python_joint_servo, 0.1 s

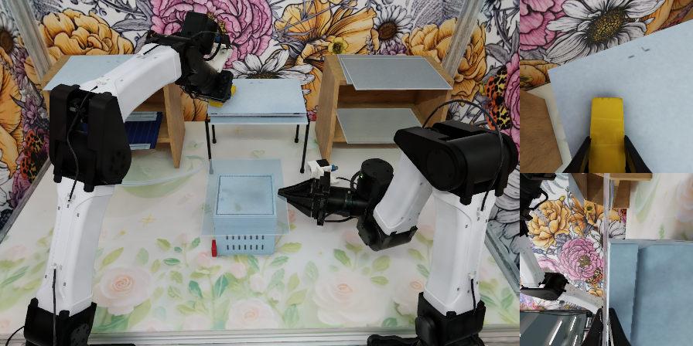R joints 15 111 26 84 -61 89, 292 -66 131, 21 98 -1, 0 -1 -100, 3. L joints -22 129 127 -44 2 0, 552 74 221, 64 -30 -71, -41 -91 2, 30. Camera -246 11 664, 75 -3 -66, -3 -100 2
right.servo_j([0.270, 1.945, 0.452, 1.473, -1.071, 1.562])
right.gripper.move(0.003)
left.servo_j([-0.383, 2.243, 2.225, -0.763, 0.037, 0.007])
left.gripper.move(0.030)

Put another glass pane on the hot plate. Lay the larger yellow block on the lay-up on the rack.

right.gripper.move(0.000)
left.servo_j([-0.388, 2.235, 2.219, -0.759, 0.023, 0.002])
left.gripper.move(0.015)
